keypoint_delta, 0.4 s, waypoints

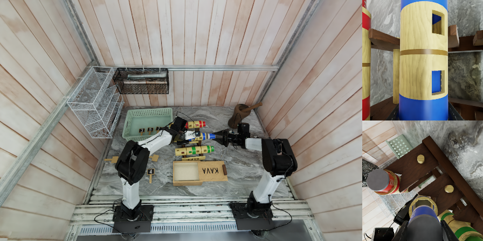R 212 800 525, -88 32 34, 6 81 -59, 35. L 38 803 517, 43 80 41, 9 41 -91, 46. Camera 904, 0 77 63, 100 0 0

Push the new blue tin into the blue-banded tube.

R496502505499509492498490505 L500500500499495510501505489
